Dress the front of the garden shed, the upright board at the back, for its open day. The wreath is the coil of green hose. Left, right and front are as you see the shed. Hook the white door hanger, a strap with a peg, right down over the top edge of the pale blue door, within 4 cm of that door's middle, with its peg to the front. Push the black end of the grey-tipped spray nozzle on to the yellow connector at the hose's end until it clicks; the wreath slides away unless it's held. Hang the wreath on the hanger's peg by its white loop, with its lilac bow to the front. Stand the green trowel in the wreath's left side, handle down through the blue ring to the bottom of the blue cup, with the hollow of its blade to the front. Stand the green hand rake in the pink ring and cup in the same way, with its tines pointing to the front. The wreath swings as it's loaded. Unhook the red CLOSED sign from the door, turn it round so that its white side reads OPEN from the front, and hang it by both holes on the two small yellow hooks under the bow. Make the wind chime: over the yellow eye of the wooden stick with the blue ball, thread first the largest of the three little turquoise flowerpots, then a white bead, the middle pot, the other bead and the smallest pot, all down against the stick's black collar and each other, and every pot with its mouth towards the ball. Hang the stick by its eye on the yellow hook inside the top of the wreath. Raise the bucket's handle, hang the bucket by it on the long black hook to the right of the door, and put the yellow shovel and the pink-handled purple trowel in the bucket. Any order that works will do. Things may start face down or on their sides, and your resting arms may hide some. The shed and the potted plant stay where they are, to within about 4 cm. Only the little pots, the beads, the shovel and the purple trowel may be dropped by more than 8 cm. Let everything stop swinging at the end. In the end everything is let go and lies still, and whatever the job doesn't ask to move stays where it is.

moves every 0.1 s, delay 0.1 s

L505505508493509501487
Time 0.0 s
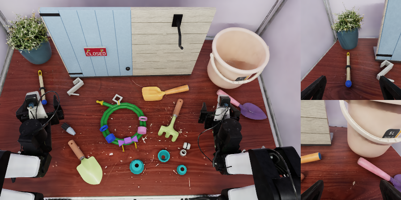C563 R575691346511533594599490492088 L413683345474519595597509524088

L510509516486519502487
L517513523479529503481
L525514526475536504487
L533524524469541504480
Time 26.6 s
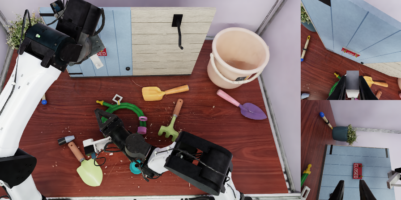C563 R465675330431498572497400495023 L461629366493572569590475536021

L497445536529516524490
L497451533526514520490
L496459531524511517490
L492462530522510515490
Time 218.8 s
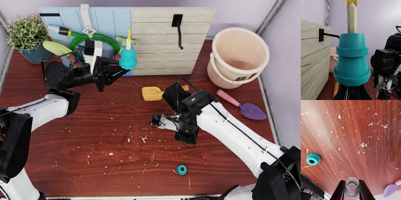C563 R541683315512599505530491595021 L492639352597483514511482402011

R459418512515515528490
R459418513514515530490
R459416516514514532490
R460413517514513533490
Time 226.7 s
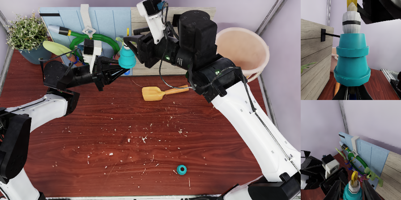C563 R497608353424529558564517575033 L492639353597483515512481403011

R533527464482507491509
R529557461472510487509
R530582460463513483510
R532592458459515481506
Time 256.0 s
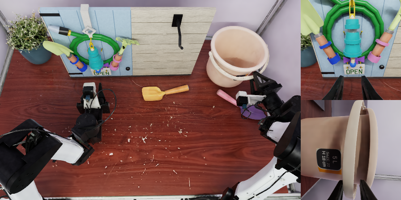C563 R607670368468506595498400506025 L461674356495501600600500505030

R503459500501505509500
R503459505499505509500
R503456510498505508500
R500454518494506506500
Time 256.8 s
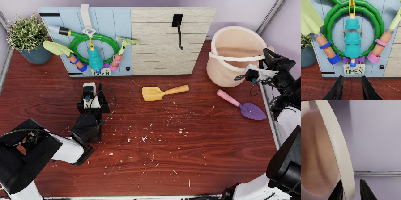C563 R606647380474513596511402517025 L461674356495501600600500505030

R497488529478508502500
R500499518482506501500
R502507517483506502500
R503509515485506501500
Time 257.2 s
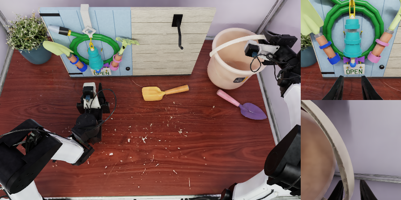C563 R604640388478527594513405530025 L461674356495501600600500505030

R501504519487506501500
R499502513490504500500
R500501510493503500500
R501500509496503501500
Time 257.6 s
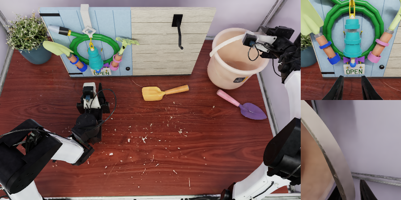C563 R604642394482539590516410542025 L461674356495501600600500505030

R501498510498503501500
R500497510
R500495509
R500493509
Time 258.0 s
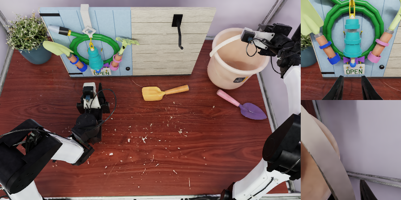C563 R603643397483541589517412544025 L461674356495501600600500505030

R500492510502502501500
R500492508502502501500
R500492505502502501475
R501492503502501501475
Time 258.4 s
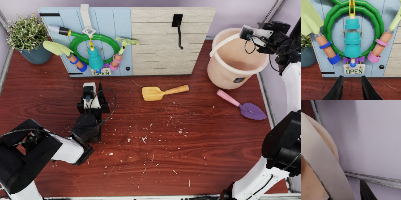C563 R603644399484543589518413545014 L461674356495501600600500505030

R501488503503501500487
R500488502503500501488
R500488502503500501488
R500488502504500501490
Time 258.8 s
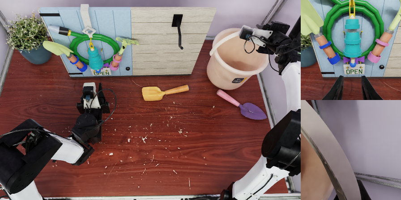C563 R603644399485543589518413545013 L461674356495501600600500505030

R500489502504500500490
R500489502504500500490
R500489502504499499490
R500489502504499499490
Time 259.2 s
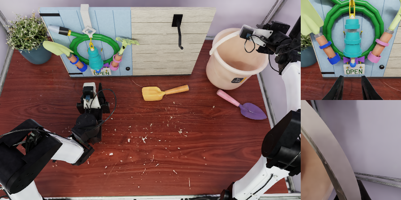C563 R603644399485543589520413545013 L461674356495501600600500505030

R500490502504499499490
R500492502503499499490
R499493501
R499495500
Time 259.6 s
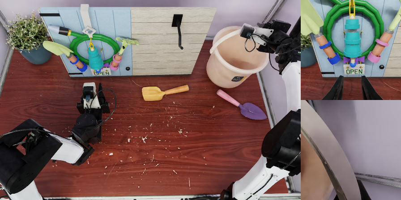C563 R604642400485541590519412543013 L461674356495501600600500505030

R500497500
R500499499
hold
hold
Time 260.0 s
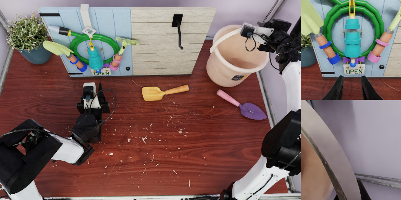C563 R603642400484540590519412543013 L461674356495501600600500505030

hold
R500485499
R500471498
R495462490
R490467482
R483488469493501501490
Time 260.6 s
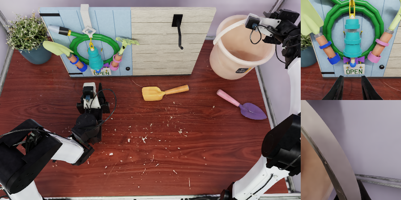C563 R603630400485536592517409538013 L461674356495501600600500505030

R477494458492502501490
R475492455495502500490
R473492455496503500490
R474495458496504500490
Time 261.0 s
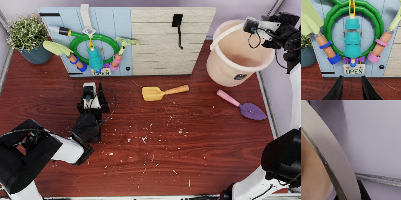C563 R596625389484539591517411541013 L461674356495501600600500505030

R476501461495504501490
R475504462493505501490
R474505462493506501490
R474505464493506501490
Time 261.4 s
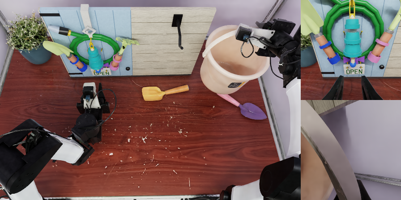C563 R586622379484540590517411542013 L461674356495501600600500505030

R472506465493506501490
R471506467493507501490
R473509469493507501490
R471511471492508501490
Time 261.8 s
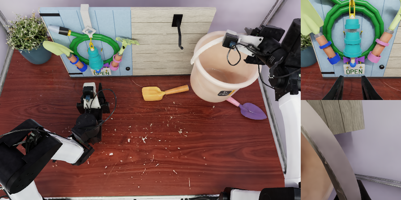C563 R574620369484541590517412544013 L461674356495501600600500505030

R472511474492509500490
R473511477492509500490
R472512480492510500490
R473511482492511499490
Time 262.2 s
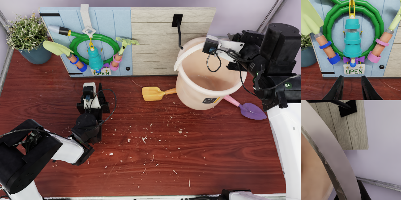C563 R562619364484544588518413547013 L461674356495501600600500505030

R474509484493511499490
R480504488495511499490
R487501493496511499490
R492503498497511498490
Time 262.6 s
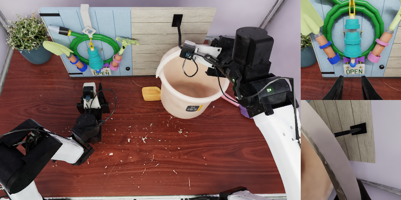C563 R547619359486548586519416550013 L461674356495501600600500505030

R496507500496510498490
R497511500496509498490
R499510500496508498490
R499507500497507498490
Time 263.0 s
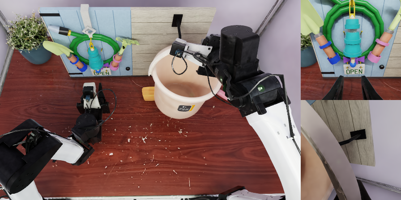C563 R543620359489550586521417551013 L461674356495501600600500505030

R499505500497506498490
R501505500498506498490
R501505500497505498490
R500506500497505498490
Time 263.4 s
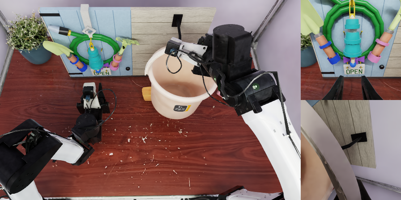C563 R541620359490550586522417551013 L461674356495501600600500505030

R500506500497505498490
R502507499498505498490
R504508499498505497490
R506507500498505497490
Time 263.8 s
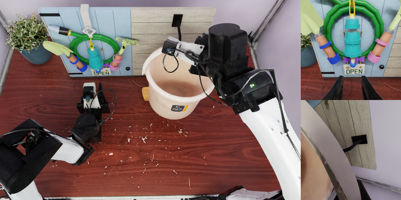C563 R539619359491551586522417552013 L461674356495501600600500505030

R506507500498504497490
R506507500498504497490
R506507500498504498490
R505507500498504498490
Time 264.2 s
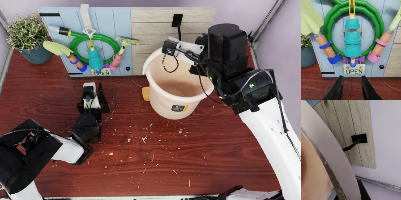C563 R540620359493551586522417551013 L461674356495501600600500505030

R503506500498502498490
R502505500
R501503499
hold
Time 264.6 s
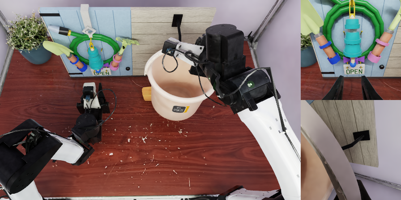C563 R541621359495553585522418552013 L461674356495501600600500505030

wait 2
R505500489 L522499494496511503500
R511500479 L543497488493522506500
R516500469 L562499483489533509500
R520495463 L569498481488539510500
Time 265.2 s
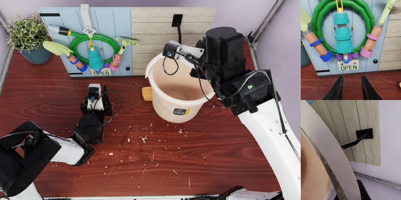C563 R543623356496554584522418554013 L470675353510507599599505490030

R520493463 L569507487485541512506
R517495466 L569516491483542514506
R515500472 L568523497481542515505
R513504476 L566527501480543516500
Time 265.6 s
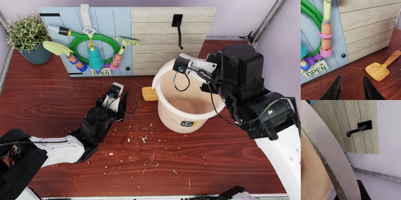C563 R548620345495551586523417551013 L491677352545524586587511451036

R511505481 L564535511479543517500
R509504484 L560544516477543519500
R507503490 L556548518478543518500
R505502494 L552547517480543516500
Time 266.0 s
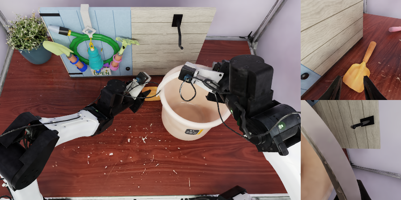C563 R550621340495552585522417552013 L509684361566543562564511424037

R504503497 L543544511483540513500
R503503497 L536541505485537511500
R503503497 L519529493488527508500
R502502497 L506516487491517505500
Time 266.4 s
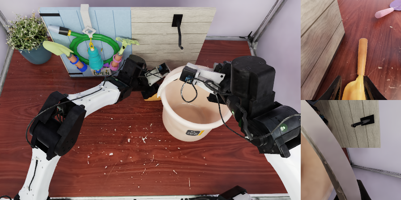C563 R551621340495553585522418552013 L526698371576559527529506404037

R502501498 L496506485493510502500
L497498492496505500500
L498494498499503498500
L499492501500502498500
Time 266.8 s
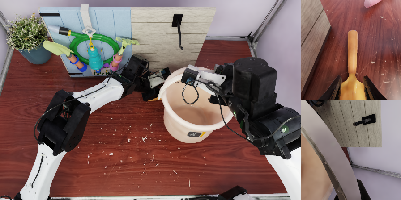C563 R551621339495553585522418552013 L525702366575564518522500403037

L499492502
L500493503
L501494502
L501496501
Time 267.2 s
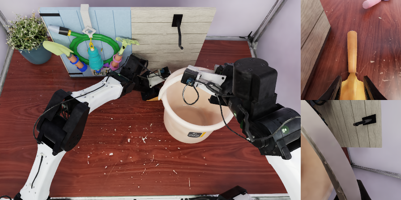C563 R551622339495553585521418553013 L525700367576562517521500402037

L501497500
L500498500
L500498500
L500498500
L500498500
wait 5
L509505501500500501508
L517510501500500501508
L519513503500500502505
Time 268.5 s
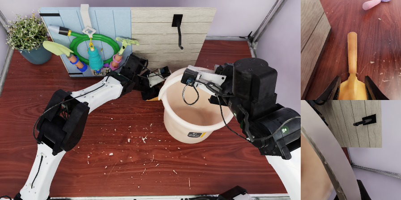C563 R551622339495553585521418553013 L526699368577561517521501402044

L519523502498499503500
L516533498496499504500
L512536497495499505500
L508531497495498504500
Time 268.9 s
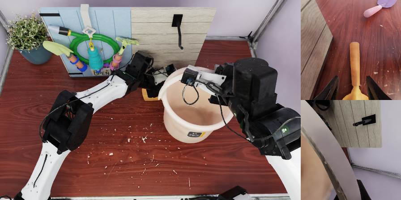C563 R551621339495553585522418552013 L531699369578560518520503402045

L507525499496498503500
L508523499497498503500
L510523500497499503500
L509524498497499503500
